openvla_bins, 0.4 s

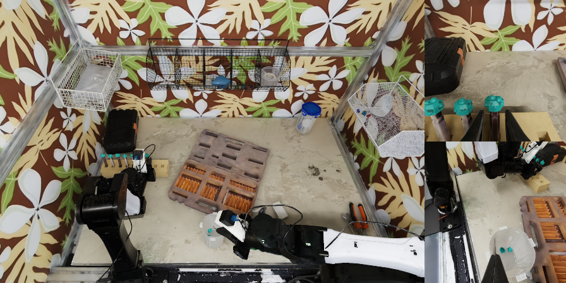R 24 262 676, -81 7 59, 36 -73 58, 2. L -272 78 967, 2 -62 78, 100 2 -1, 23. Camera 885, 0 -63 -78

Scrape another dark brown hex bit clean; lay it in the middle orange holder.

128 128 128 128 128 128 0 128 128 128 127 128 128 63
